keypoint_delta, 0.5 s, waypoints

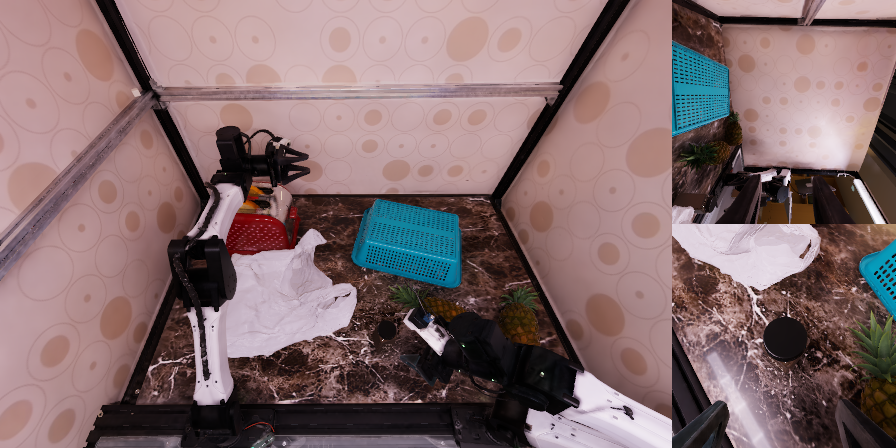R 178 656 198, -56 71 42, 60 1 80, 76. L -84 462 590, 100 0 5, 0 -100 2, 36. Camera 796, 0 77 64, 100 0 0

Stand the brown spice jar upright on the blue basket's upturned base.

R449559540499500499506500504 L502501500500496500500505500
